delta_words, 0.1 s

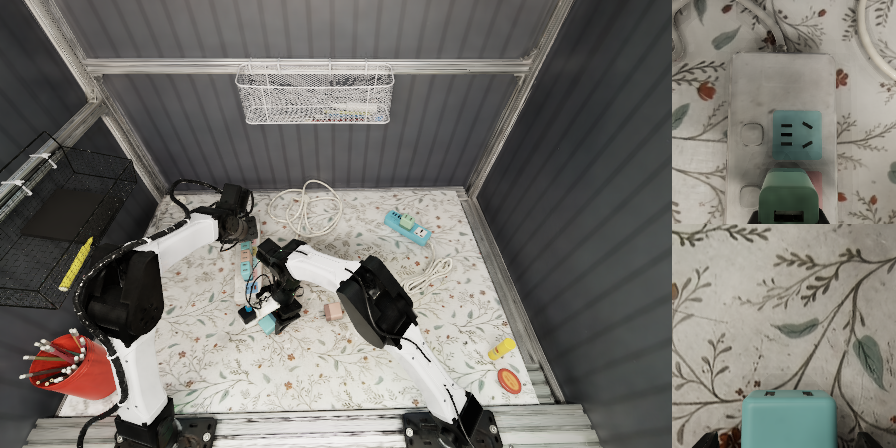R -175 771 297, -39 84 -37, -68 1 73, 68. L -283 713 548, -9 85 52, 98 -2 19, 25. Camera 793, 0 77 63, 100 0 0

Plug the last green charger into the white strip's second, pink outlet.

R right 0 open 1 L left 1 down 30 near 8 tipnear 2 close 16
